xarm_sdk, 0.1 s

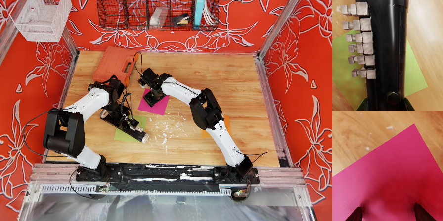R 390 83 16, 22 21 -95, 71 -70 1, 57. L 221 217 68, -11 -17 -98, -85 52 1, 39. Camera -180 11 937, 48 0 -88, 1 -100 1
right.set_servo_cartesian([390.4, 83.4, 15.8, 179.6, -17.5, 45.3])
right.set_gripper_position(561)
left.set_servo_cartesian([221.0, 216.6, 67.9, 179.6, -11.4, -121.6])
left.set_gripper_position(379)

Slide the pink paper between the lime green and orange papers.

right.set_servo_cartesian([400.2, 85.9, 9.9, 179.9, -19.0, 45.7])
right.set_gripper_position(556)
left.set_servo_cartesian([212.3, 203.9, 39.7, 179.4, -11.3, -121.8])
left.set_gripper_position(174)
